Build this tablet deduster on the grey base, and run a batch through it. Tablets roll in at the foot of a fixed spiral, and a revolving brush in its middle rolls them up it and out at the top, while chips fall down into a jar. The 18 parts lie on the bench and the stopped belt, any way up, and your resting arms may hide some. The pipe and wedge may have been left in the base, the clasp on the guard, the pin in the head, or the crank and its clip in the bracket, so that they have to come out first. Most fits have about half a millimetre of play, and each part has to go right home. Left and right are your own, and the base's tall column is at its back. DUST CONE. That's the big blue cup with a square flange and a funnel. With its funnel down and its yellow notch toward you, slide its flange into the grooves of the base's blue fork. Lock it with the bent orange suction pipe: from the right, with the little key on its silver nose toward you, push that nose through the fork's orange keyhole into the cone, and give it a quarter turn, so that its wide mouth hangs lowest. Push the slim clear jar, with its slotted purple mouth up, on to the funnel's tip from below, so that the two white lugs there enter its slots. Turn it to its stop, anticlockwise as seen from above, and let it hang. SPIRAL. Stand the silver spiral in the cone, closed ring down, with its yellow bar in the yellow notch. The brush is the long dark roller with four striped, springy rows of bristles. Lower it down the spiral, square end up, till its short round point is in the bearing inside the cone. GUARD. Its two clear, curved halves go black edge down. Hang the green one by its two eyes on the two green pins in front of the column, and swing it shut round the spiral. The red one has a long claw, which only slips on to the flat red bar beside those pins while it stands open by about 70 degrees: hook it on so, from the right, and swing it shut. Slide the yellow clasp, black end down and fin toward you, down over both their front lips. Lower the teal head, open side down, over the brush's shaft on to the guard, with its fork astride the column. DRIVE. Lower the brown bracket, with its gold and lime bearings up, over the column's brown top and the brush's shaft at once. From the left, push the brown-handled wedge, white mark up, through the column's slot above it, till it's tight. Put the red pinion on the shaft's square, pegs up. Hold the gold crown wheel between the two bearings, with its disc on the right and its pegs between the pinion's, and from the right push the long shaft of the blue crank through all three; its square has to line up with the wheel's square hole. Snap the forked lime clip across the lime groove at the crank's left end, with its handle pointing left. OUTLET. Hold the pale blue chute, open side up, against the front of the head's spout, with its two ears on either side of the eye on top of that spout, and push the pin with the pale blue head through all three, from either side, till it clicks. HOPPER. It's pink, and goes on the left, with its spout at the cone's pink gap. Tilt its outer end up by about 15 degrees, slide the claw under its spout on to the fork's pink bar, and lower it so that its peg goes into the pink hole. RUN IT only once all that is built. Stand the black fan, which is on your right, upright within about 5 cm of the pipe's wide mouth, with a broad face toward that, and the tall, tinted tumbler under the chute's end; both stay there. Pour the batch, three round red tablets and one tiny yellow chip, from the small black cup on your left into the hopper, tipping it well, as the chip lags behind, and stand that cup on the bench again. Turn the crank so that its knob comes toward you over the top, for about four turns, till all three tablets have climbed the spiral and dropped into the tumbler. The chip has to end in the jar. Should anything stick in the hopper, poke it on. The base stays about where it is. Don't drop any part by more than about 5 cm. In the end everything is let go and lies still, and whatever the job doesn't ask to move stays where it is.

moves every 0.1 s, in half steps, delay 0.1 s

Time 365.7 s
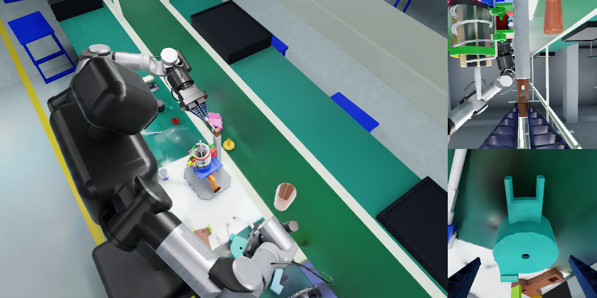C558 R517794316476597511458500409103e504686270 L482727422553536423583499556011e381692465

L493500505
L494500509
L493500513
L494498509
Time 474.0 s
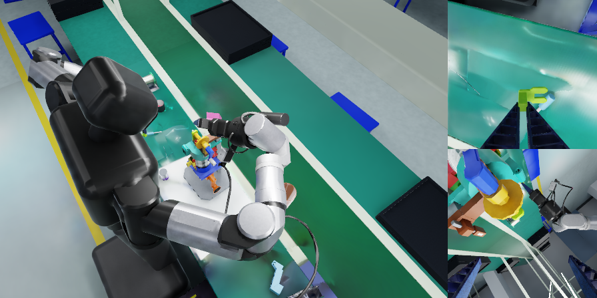C558 R482702397439562549422442476102e516658294 L402790451515597479430525566009e340681447

hold
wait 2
L517468477493498494491
L535438450486500489491
L549422453481504482491
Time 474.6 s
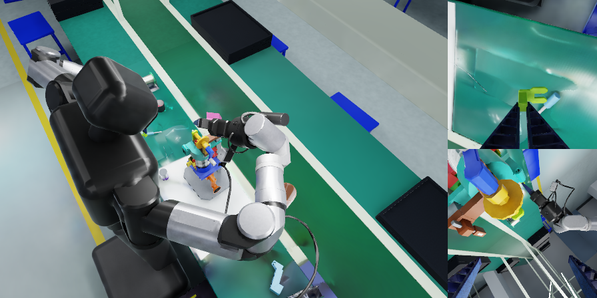C558 R482702397439562549422442476102e516658294 L406784446519595474430531564009e339679447

L551420464478504479491
L552420479476502478491
L553420481476504476491
L554420485476502476491
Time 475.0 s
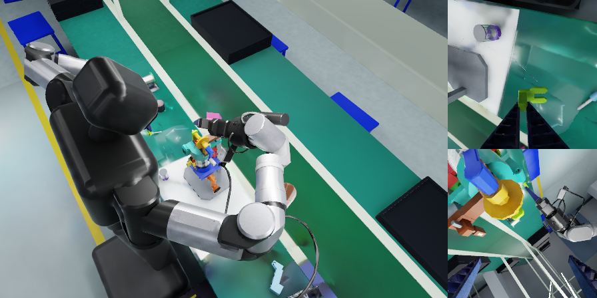C558 R482702397439562549422442476102e516658294 L418765439534582455440556557009e338677447

L556418486475502476491
L556418486475502474491
L556420486477502474491
L555420483475502476491
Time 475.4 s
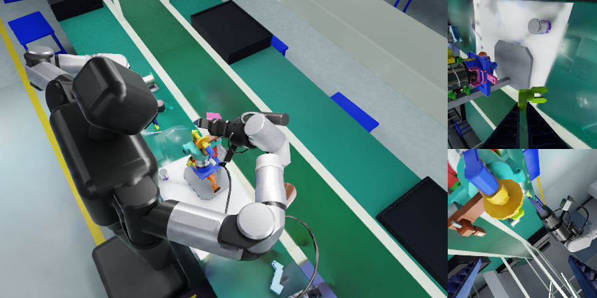C558 R482702397439562549422442476102e516658294 L430748434547565440453576546009e339682447

L555418483475502476491
L555420483475502476491
L555420481475504476491
L555420481475504476491
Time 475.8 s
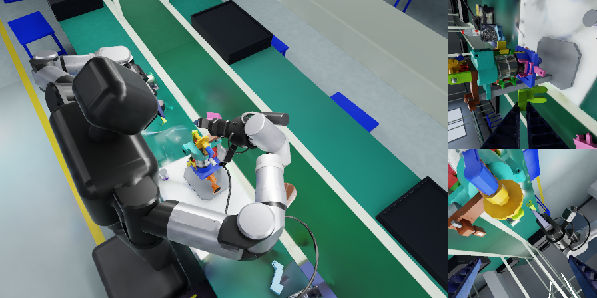C558 R482702397439562549422442476102e516658294 L441731430555543428469590531009e343688449

L555418481475502474491
L555418481473502476491e530522515
L553418481473504476491e535522518
L555432475476502478491
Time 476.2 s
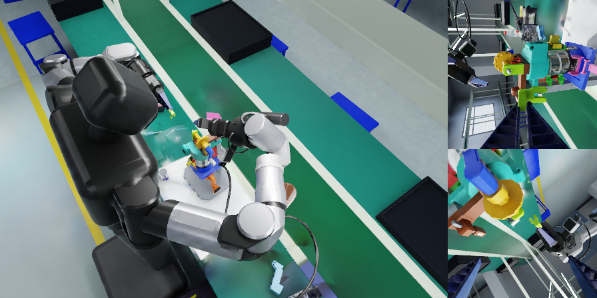C558 R482702397439562549422442476102e516658294 L451715427558521422484598515009e349694451

L555440463478502479491
L548464451483502484491
L537486451490502490491
L528496455493502494491
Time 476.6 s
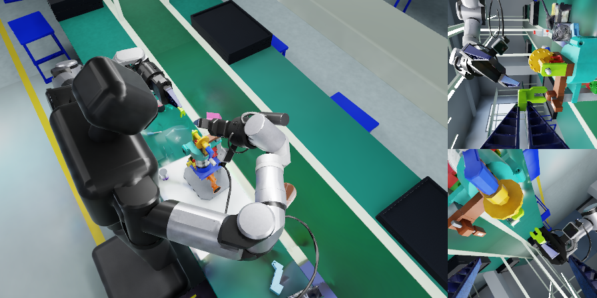C558 R482702397439562549422442476102e516658294 L461708418559505420496600503009e355701452

L522494464493502494491
L513496478
L512504484
L512508482
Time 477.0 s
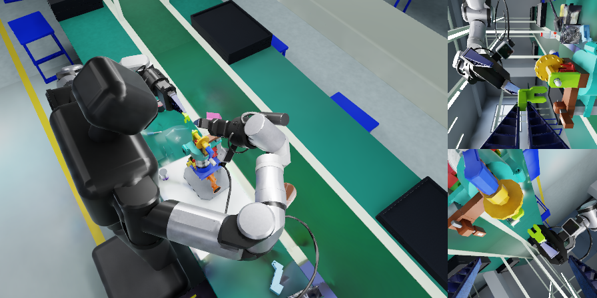C558 R482702397439562549422442476102e516658294 L464708413559501419498600500009e357704451

L510506482
L509504486
L508504490
L506504489
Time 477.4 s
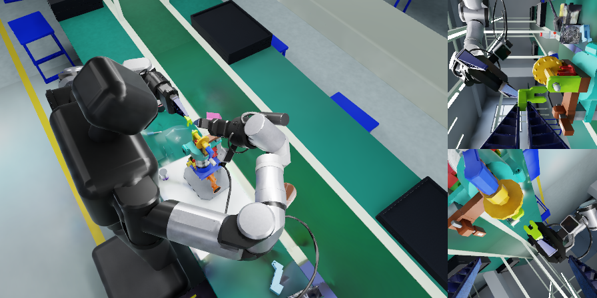C558 R482702397439562549422442476102e516658294 L466709410559501419498600500009e358706451

L506504489
L506504489498500500491
L506502491
L503500495
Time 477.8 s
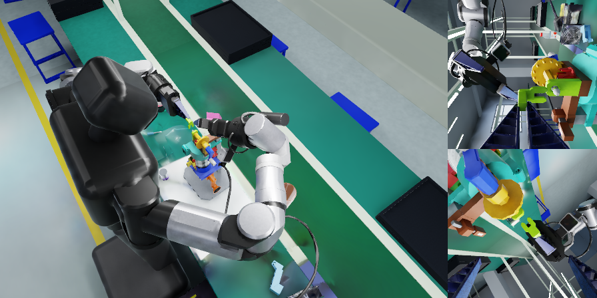C558 R482702397439562549422442476102e516658294 L467710409559501419498600500009e359707450

hold
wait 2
L506504493
L511506488498500498491
L509506486
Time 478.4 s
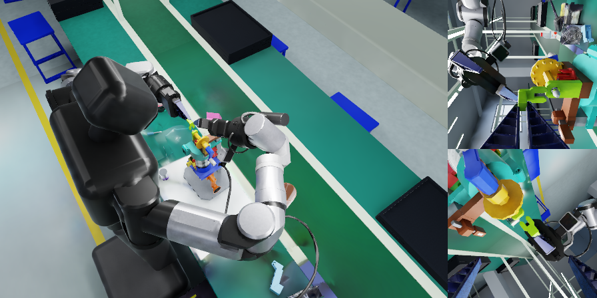C558 R482702397439562549422442476102e516658294 L469710407559500419499600499009e360708450

L506508493
L502510498
L500510502
L500508502
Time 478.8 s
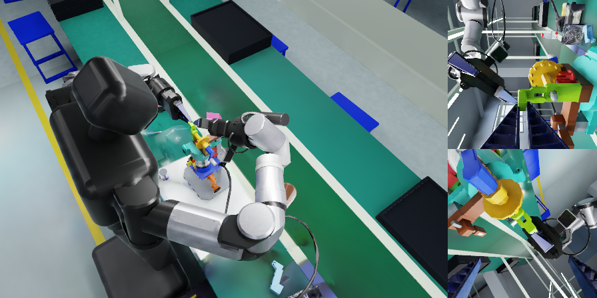C558 R482702397439562549422442476102e516658294 L469712406559499419499600499009e361709449

L500506502
L500508500
L500508502
L500508502
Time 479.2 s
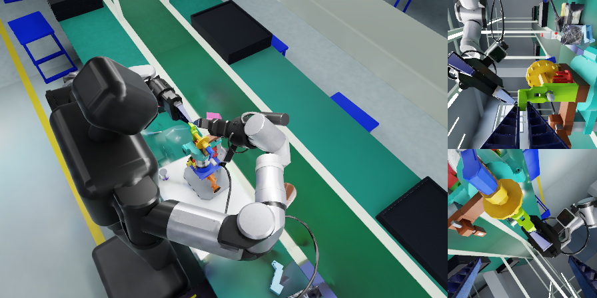C558 R482702397439562549422442476102e516658294 L469713406559499419499600499009e361710449

L500508502
L500510500
L500510500
L500508502
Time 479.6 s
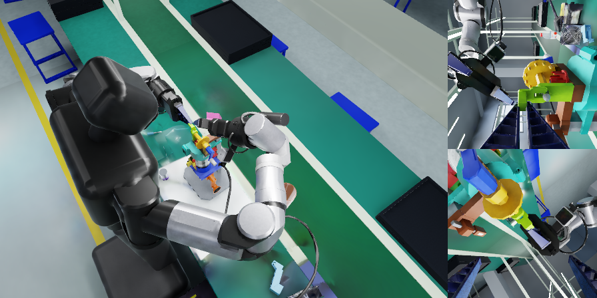C558 R482702397439562549422442476102e516658294 L469714406559499419499600499009e361710449

L500508502
L500508500
L500508500
L500508502
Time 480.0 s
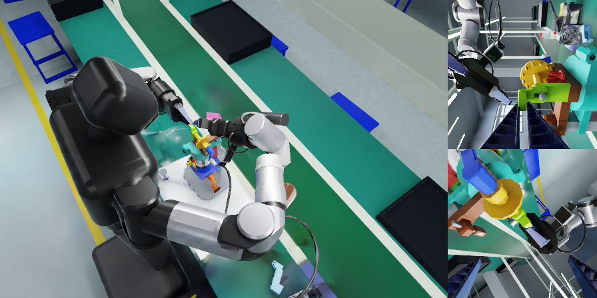C558 R482702397439562549422442476102e516658294 L469715406559499419499600499009e361711448

L500510502
L500512502
L500512500
L500510500
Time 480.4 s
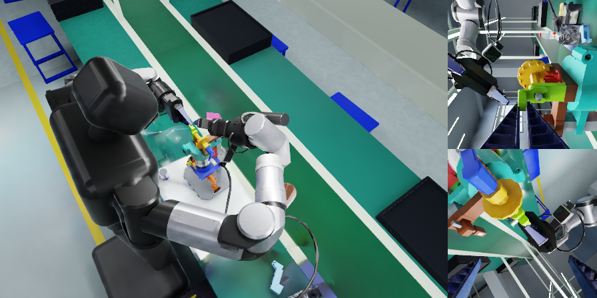C558 R482702397439562549422442476102e516658294 L469717406559499419499600499009e361711448

L500506502
L500504502
L500504502
L500504502
L500504502
L500504502
L500504500
L500504500
L500504500
L500504500
L500502500
L500500500
L500500500500500500514
L500500500500500500508
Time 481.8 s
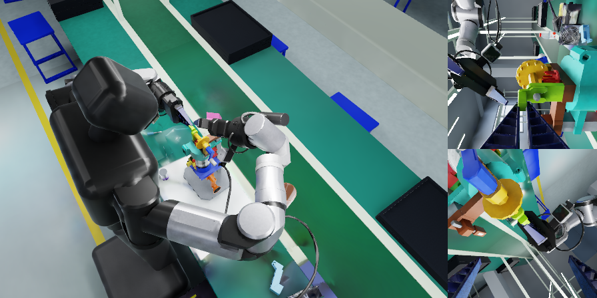C558 R482702397439562549422442476102e516658294 L469717406559499419499600499014e361711448

L500500500500500500505
hold
hold
hold
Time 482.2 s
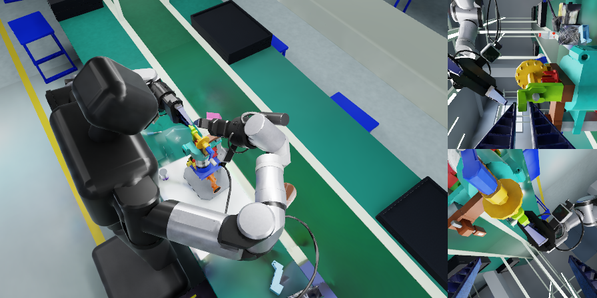C558 R482702397439562549422442476102e516658293 L469717406559499419499600499017e361711448

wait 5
R505522479499496494460 L497500505
R509544459500492490460 L492500510
R509554449498490489472 L490502516
R509554449498490491492 L487502520
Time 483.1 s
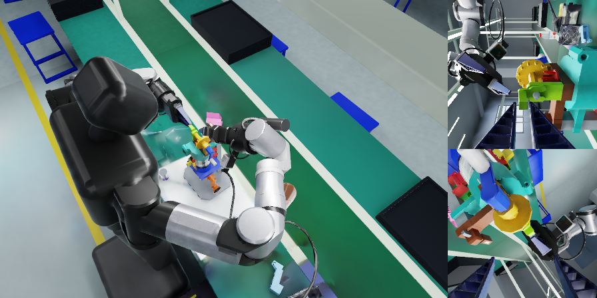C558 R484709391441566546420447472063e515659290 L468717408559499419500600498017e361711448

R509554449500490492500 L485500523
R509556449500492492500 L484502525
R507556450498492489500 L490508528497494503540
R504556454500490490500 L494512529494488507540
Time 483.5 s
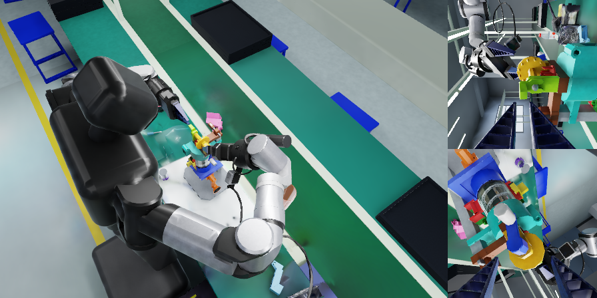C558 R486720380443570542418453467062e514661284 L465717413560499420499600498030e358710447

R501550457502490492500 L494514525494488507540
R494554460502492492500 L501518525492482508540
R486560462502494490500 L506522530490476510540
R484550468502494492500 L504518521492480510526
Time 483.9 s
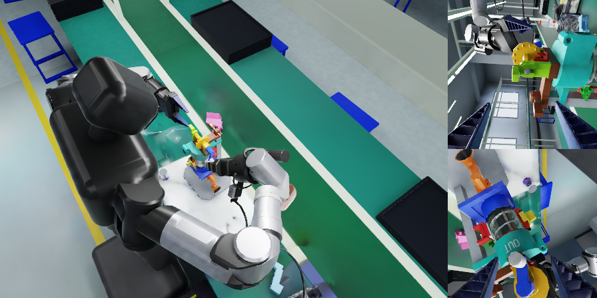C558 R485732372446574540417460461062e512663279 L465721419571499430493599491097e353709444

R477550474504494493500 L504518521492480510510
R470556477508494493500 L505522526490478510500
R468550477505494495500 L504520521490480510500
R465546484505496495500 L504516519492480510500
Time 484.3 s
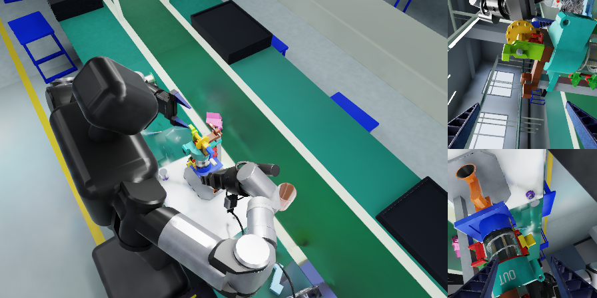C558 R481741368448575541417466456062e510665276 L466725423580500440488598484102e349709440

R457550493509496496500 L505518524490478510500
R451550489509496498500 L504520521490480510500
R448548493509496496500 L504520521492482510500
R445548498511496496500 L504518521492480510500
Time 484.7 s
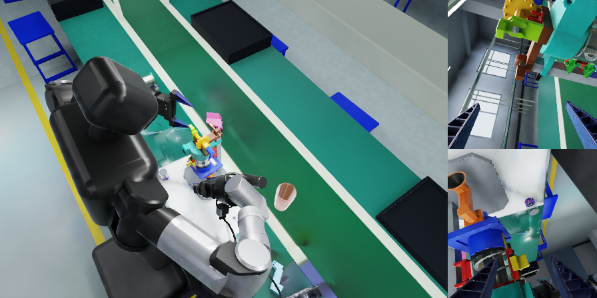C558 R473752367450574545416473452062e509669274 L467729428588502452484595475102e345709436

R441548499511496498500 L504520521490478510500
R443550498509496498500e504528511 L504520521490480508500
R441548497509496498500e505530513 L504520521490480510500
R444548496511494496500 L504522521492480510500
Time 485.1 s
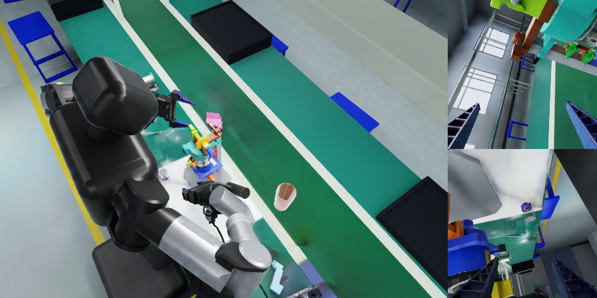C558 R461763367451571550417481448062e510677276 L468734434594507468481592465102e342708433

R443548500511496498500 L504522519492480510500
R444550504509496498500 L504522521489478512500
R449546507507496497500 L504520519490480510500
R453544518507496495500 L504522519490480510500
